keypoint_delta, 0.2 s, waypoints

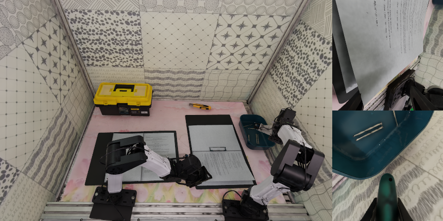R 630 755 504, 51 79 34, 40 -57 72, 26. L 215 843 298, 77 64 5, 63 -77 11, 65. Camera 902, 2 75 67, 100 -3 0

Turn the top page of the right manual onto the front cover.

R500500500510485519489515481 L508479510496505501501497501
